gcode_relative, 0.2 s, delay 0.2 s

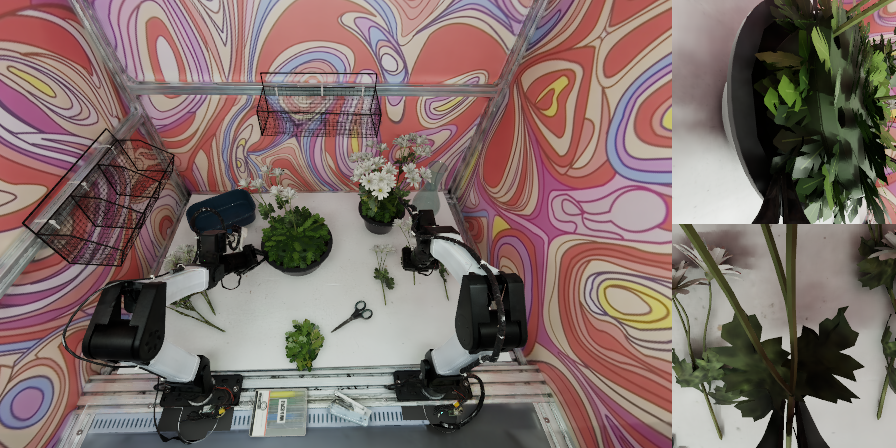R 319 -304 80, 24 -4 -97, -7 -100 2, 5. L 364 175 90, 55 -64 -54, -5 -67 74, 4. Camera -145 -34 857, 64 -2 -77, -2 -100 1

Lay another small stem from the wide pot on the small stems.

T1 G91 G1 X1.4 Y-1.9 Z-13.4 A0.0 B0.5 C-0.2 S1.9
T2 G91 G1 X0.0 Y0.0 Z0.0 A0.0 B0.0 C0.0 S3.3
